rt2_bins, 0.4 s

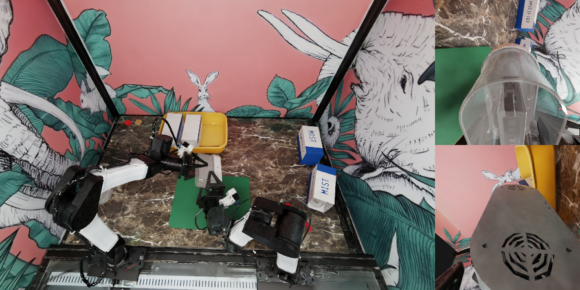R 260 -4 165, 96 27 1, -8 35 -93, 94. L 314 24 159, 10 -92 -38, 11 -37 92, 61. Camera -106 -73 878, 60 5 -80, 8 -100 0

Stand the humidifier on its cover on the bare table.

0 95 120 130 132 128 129 1 130 131 128 130 132 124 200
